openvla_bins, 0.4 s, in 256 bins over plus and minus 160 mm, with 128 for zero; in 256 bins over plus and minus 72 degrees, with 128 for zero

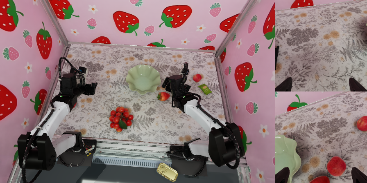R 216 -52 940, 14 -43 89, 93 38 4, 96. L -282 -52 939, 21 -39 90, 96 24 -12, 87. Camera 959, 1 -47 -88

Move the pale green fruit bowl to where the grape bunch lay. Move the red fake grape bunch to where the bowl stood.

57 139 117 119 96 171 255 186 188 85 119 137 159 229
